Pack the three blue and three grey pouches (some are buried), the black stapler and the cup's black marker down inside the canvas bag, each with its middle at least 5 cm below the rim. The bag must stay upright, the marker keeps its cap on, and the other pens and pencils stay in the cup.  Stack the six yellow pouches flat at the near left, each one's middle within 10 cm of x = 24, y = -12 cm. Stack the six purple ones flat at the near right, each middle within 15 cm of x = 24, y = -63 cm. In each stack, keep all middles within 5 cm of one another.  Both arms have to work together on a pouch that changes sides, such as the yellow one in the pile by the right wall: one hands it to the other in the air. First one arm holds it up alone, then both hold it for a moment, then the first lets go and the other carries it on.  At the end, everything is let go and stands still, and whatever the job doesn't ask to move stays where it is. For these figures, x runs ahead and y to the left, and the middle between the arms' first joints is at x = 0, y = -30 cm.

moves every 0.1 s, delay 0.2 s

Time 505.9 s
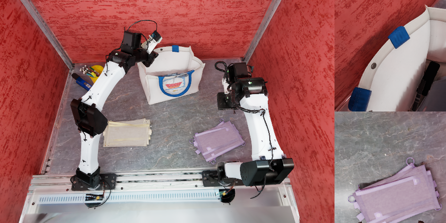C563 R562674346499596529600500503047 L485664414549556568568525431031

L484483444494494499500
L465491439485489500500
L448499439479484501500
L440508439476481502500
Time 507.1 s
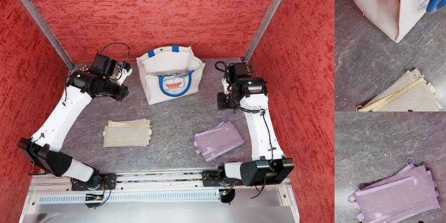C563 R562674346499596529600500503047 L449670356521590539587501451031

L464512460488485504500
L479506476493490503500
L490503489497494501500
L493503494498495501500
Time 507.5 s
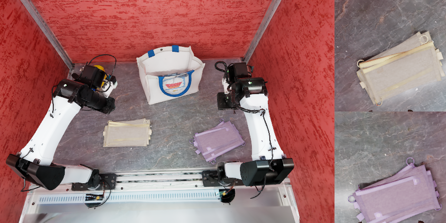C563 R562674346499596529600500503047 L438673343512595529593500463031

L494503495498496500500
L495502496499496500500
L496501496499497500500
L497500498
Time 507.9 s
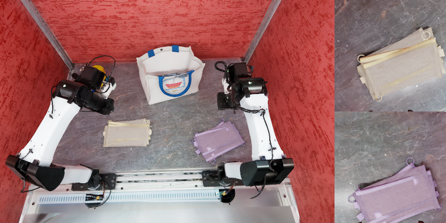C563 R562674346499596529600500503047 L437674343511595528594500465031

L498499499
hold
hold
hold
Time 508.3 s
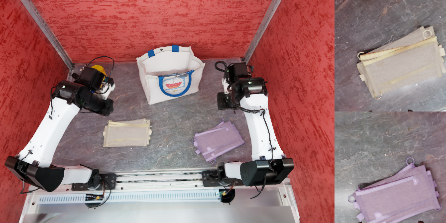C563 R562674346499596529600500503047 L437674342510596528594499467031

hold
hold
hold
hold
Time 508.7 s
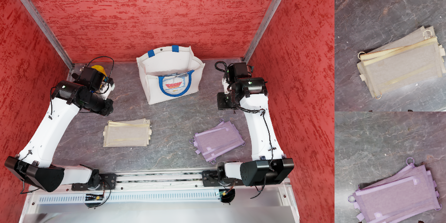C563 R562674346499596529600500503047 L437674342510596527594499467031

hold
hold
hold
hold
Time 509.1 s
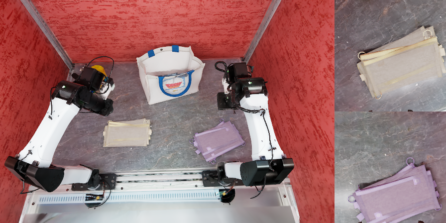C563 R562674346499596529600500503047 L437674342510596527594499467031

hold
hold
hold
hold
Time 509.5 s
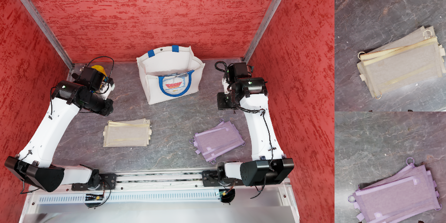C563 R562674346499596529600500503047 L437674342510596527594499467031

done
